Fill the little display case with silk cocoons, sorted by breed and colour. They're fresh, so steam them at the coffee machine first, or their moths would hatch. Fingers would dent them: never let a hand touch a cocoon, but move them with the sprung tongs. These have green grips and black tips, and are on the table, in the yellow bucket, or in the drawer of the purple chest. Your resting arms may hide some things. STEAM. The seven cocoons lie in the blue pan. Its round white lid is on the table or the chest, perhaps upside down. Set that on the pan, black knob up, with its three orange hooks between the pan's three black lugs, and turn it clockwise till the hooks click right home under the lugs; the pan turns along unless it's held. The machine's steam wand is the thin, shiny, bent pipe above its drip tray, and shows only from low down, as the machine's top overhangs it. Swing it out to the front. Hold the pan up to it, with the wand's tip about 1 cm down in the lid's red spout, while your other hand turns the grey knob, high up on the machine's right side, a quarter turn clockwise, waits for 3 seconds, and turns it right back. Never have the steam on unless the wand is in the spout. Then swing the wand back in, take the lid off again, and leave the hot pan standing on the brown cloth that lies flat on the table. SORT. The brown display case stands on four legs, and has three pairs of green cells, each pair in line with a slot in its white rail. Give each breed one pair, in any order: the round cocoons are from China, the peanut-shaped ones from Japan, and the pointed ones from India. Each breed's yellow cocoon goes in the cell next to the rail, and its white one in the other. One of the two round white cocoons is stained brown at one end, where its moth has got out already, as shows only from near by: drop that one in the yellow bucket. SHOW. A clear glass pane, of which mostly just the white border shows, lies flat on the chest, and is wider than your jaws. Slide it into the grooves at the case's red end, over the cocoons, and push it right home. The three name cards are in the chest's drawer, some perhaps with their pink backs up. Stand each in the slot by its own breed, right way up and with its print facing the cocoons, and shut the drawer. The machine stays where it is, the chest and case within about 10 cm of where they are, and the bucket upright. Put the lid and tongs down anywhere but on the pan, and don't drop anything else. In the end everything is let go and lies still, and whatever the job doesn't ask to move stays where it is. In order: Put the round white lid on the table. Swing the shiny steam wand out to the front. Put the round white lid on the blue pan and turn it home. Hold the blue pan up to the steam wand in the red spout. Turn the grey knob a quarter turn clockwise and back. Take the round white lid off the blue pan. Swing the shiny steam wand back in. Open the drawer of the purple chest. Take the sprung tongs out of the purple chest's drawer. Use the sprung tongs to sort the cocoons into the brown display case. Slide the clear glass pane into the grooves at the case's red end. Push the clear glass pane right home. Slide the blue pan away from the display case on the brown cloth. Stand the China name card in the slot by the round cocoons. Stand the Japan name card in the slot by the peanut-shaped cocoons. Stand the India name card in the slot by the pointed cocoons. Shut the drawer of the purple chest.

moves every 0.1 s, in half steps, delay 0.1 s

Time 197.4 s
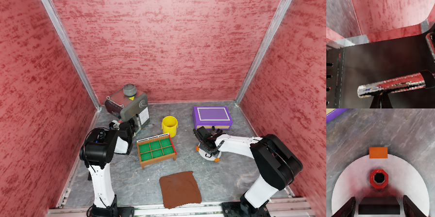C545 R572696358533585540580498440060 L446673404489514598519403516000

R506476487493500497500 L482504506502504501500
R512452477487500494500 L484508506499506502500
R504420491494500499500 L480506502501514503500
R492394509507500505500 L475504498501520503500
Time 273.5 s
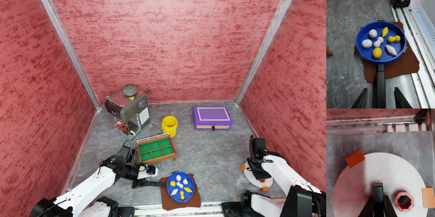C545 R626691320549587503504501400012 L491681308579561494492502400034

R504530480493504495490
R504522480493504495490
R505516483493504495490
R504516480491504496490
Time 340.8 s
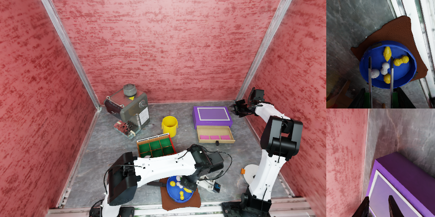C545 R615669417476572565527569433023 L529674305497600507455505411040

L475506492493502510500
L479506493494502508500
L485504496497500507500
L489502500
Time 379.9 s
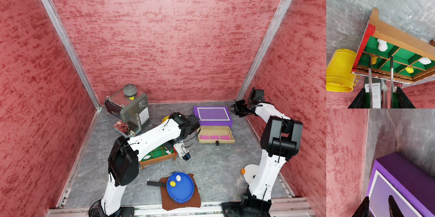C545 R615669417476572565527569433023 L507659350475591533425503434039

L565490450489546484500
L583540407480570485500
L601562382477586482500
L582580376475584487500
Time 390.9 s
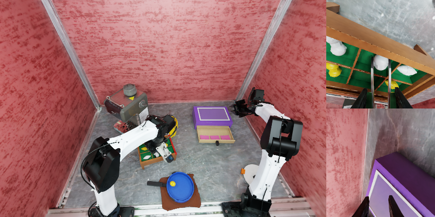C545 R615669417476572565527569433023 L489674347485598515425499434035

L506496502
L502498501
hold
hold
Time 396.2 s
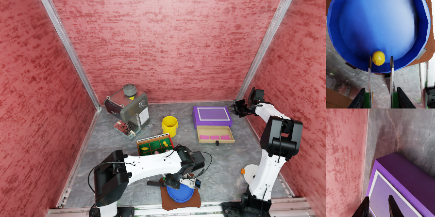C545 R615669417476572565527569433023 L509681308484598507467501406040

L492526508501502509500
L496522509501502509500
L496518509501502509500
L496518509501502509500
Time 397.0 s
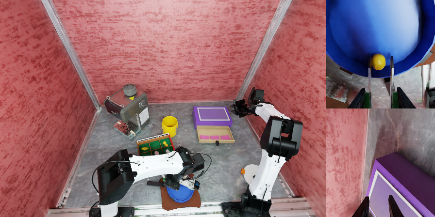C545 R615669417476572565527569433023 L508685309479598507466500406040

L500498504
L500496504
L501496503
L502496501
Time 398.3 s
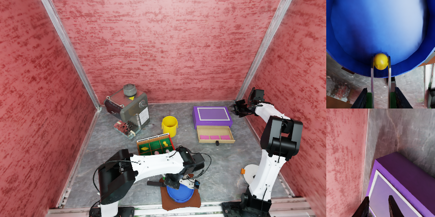C545 R615669417476572565527569433023 L508685310479598508466500406035

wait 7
L489474495498500506500
L478446491496500509500
L483420493497500507500
L495406496499500502500
L500410515500506496500
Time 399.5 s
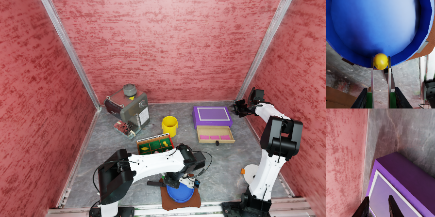C545 R615669417476572565527569433023 L508677309477597507466498406035

L499422532501512494500
L489430576501520492500
L483430610503526488500
L469432633505528489500
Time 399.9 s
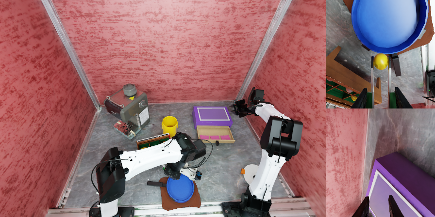C545 R615669417476572565527569433023 L509667317482598508463501407035

L460436639508528492500
L443458632506528502500
L431478629502526510500
L418504615497522516500
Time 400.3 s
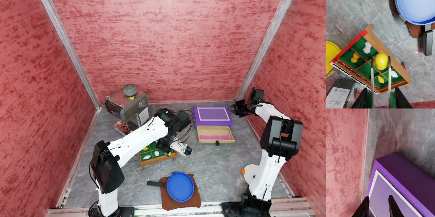C545 R615669417476572565527569433023 L499656343489598515456508410035

L415518603492518518500
L431522575492512514500
L450518557493508510500
L477512529496508505500
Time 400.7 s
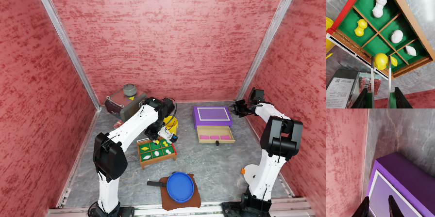C545 R615669417476572565527569433023 L485659357482598511454502411035

L496506515497506501500
L505504509
L506504507
L506504507
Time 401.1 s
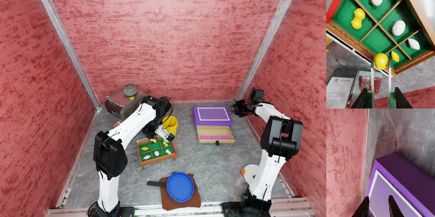C545 R615669417476572565527569433023 L484659358481598511452501412035

L506504507
L507504505
L504504502
hold
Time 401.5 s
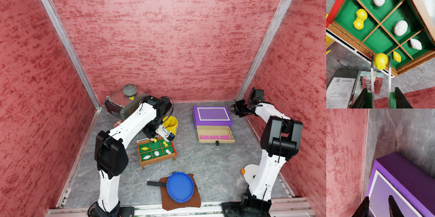C545 R615669417476572565527569433023 L485659359481598511452501413035

hold
hold
L506522507503500499500
L507540514505500498500
L510550517506500496500
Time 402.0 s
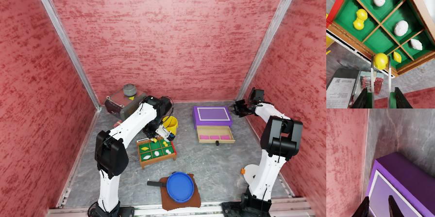C545 R615669417476572565527569433023 L485662359481598511451500413035

L509548515506500496500
L508536512507500494500
L505530509506500496500
L502524505
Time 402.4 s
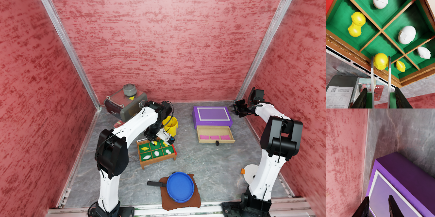C545 R615669417476572565527569433023 L485669360481598510451500413035

L504512506506500496500
L501508503505500498500
L500506500
L497510497503500499500
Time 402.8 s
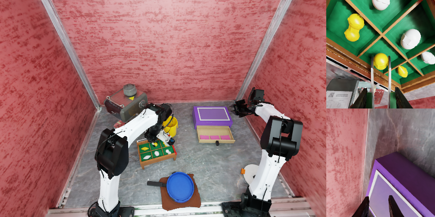C545 R615669417476572565527569433023 L485672360481598511451500413035

L496510494500500500500
L499504497
hold
hold
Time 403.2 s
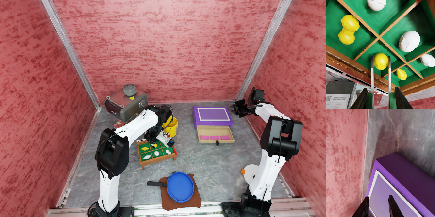C545 R615669417476572565527569433023 L485673359480598510451499413035

hold
hold
hold
L500494500
L500492500
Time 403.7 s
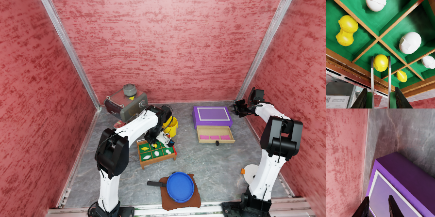C545 R615669417476572565527569433023 L485674359480598510451499413035

L500492500
L500492500
L500492500
L500494500
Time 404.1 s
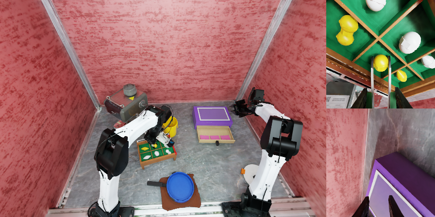C545 R615669417476572565527569433023 L485674359481598510451500413035

hold
hold
hold
hold
R500500500500500500476 L500500500500500500505
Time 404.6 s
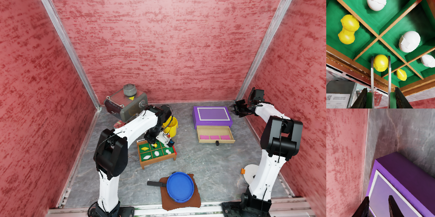C545 R615669417476572565527569433023 L485673359481598511451500413035

R500500500500500500476 L500500500500500500505
R500514504503500499493
R501526507504500500500
R500544504 L492470488494500504500
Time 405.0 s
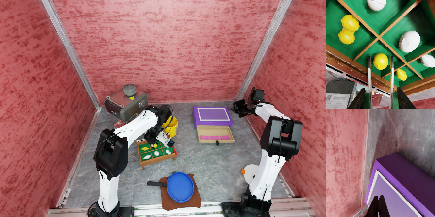C545 R616669417477571566528570434000 L485673359481598511451500413040

R499556502 L484438476489500506500
R499552502500500500500 L490412489496498500500
R500546504 L495404502502494494500
R500542504497500501500 L467428501504474480500
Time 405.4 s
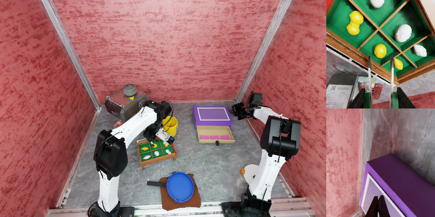C545 R615675416477571566528570434000 L485662360482598512452502412040

R500544500 L438450497503456467500
R499538497 L395468492507434453500
R499532497 L375472496514420441500
R488524502 L373488513529418436500
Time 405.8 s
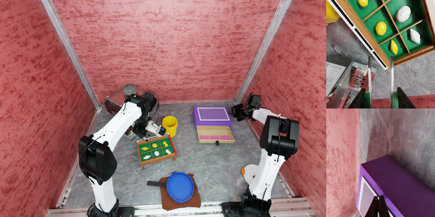C545 R615678416477572566528570434000 L467655358496599513481512402040

R479520504499502502500 L378500537542420438500
R466522503 L402532551543432440500
R458520502 L421554566543444440500
R455512503 L452574560539460434500
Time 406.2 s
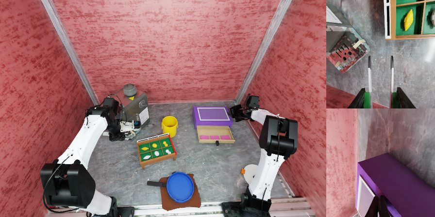C545 R613679417477571566527570434000 L443660356512595530529525408040

R452510499 L472582549540472428500
R445510496 L495570533541474420500
R440510492 L505554524542472413500
R439512489494500504500 L510542507541472420500
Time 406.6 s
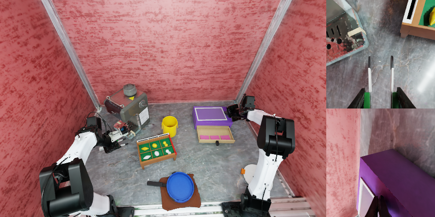C545 R608679419478570568527571435000 L437679354535584542557517420040

R440512487492500503500 L507538494538472427500
R443512486492500503500 L507542494529482447500
R443512486492500503500 L507546503524490465500
R444512484492498503500 L508542517518498479500
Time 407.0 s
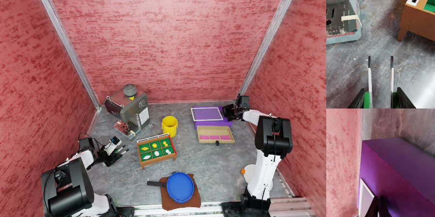C545 R601679419478570568527571435000 L437691348548568555572505431040

R442512484492496503500 L510544513511500485500
R455514483493496501500 L508532512507502488500
R469512482493498501500 L508526508505502489500
R485502478490498502500 L508514506504502491500
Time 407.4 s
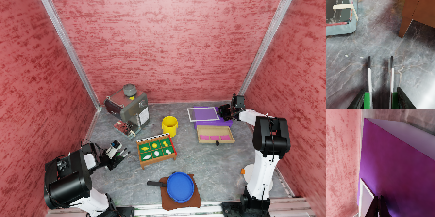C545 R596679419477570567528571435000 L438698348551566556573502431040

R494492473488498503500 L509508504504502491500
R496476470486498503500 L507502505504502491500
R499458471486500503500 L507502503504502491500
R495426481490500502500 L507502503502500490500
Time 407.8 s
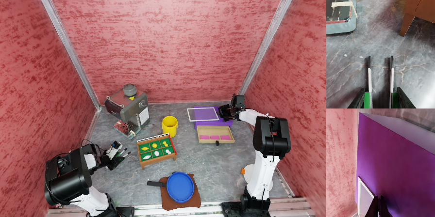C545 R595679416477574563527567431000 L438698348551565556573503431040

R492396488 L507502503502500490500
R491384501506498501500 L508502501501500492500
R494388504511498500500 L506500501
R496428500506498501500
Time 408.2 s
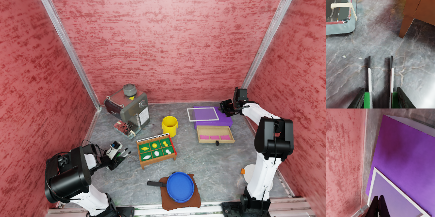C545 R595665417477573565527569433000 L439699349553563557573501431040

R495462496
R495480491
R494484493
R495480496
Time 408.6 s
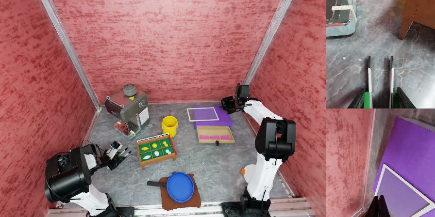C545 R595662417477573564527568432000 L439698349553562557573501431040

R496478498
R496478498
R497478501
R497482501
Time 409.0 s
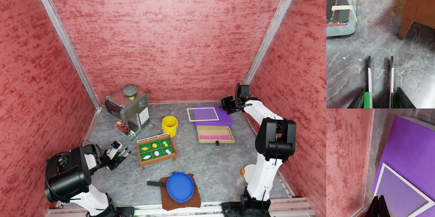C545 R595661417476573564527568432000 L439698349553562557573501431040

R499488502
hold
hold
hold
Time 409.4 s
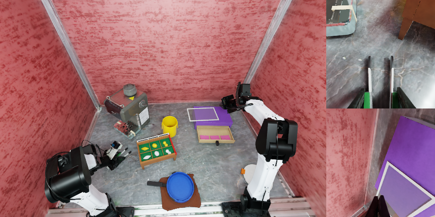C545 R595659417476572565527569433000 L439698349553562557573501431040

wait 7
R495484537523514486526 L498502499500500500516
R490464574547528472526 L498502499500500500516
R460450587568540468517 L500502500500500500508
R438438584580548471500
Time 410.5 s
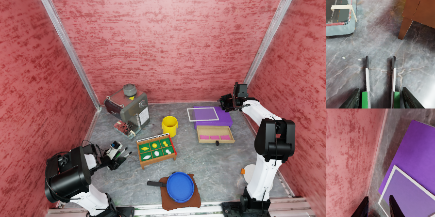C545 R590658423486564575531575442025 L439699349554562557573500431055

R427430554585554484500 L504484491494500498500
R429420528589558495500 L509466480489500495500
R438418488588560512500 L506442485491500496500
R446416459590560523500 L501420498
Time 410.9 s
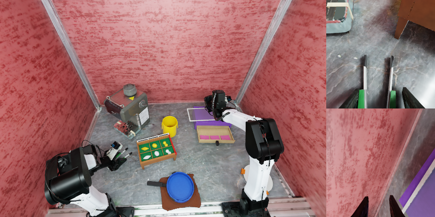C545 R571655427505536593531588465025 L441696347555563555573496431055

R454428424586560539500 L493418510506500502500
R460438396582558548500 L492424514508500506500
R466484372565550552500 L494450508505500504500
R468528358550542552500 L495468507
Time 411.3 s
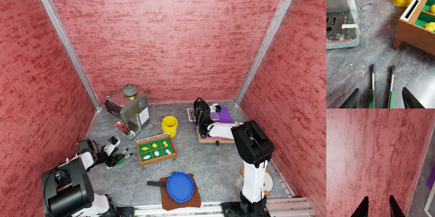C545 R556648413521503598514599494025 L440685349554562557573500431055

R478580373525530539500 L497482503
R485614393507520525500 L497486503
R502612429499514513500 L495484507
R511596455495510507500 L494484508506500502500
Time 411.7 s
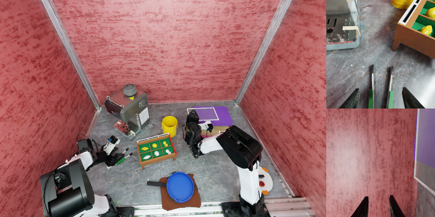C545 R548660396527499596501600500025 L440685348554563556573498431055

R517574477498508506500 L494484508505500504500
R514566487500508504500 L495488507505500504500
R510570491 L497492503
R509576495
